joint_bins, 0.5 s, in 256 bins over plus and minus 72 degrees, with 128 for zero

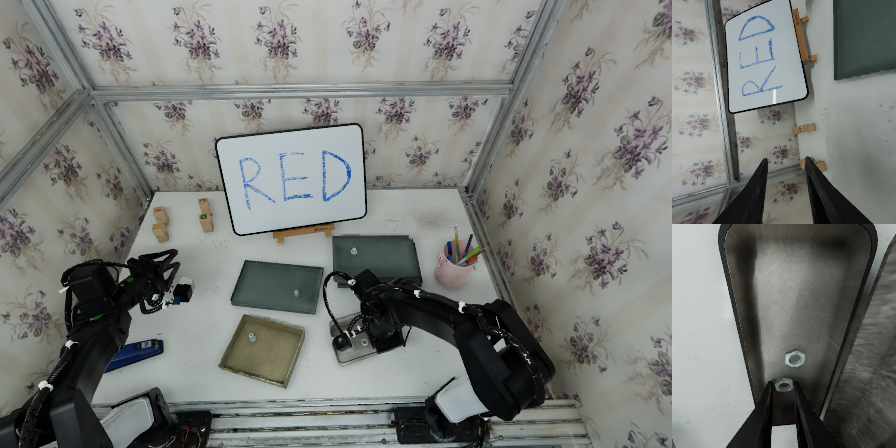R joints 32 85 42 -45 1 -74, 187 -182 20, 6 2 -100, 95 30 6, 18. L joints 21 61 28 10 45 105, 326 307 191, 87 -41 -27, -26 10 -96, 34. Camera -146 -66 863, 65 -2 -76, -2 -100 0

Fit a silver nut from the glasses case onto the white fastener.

129 125 133 114 129 129 15 128 128 128 128 128 128 94
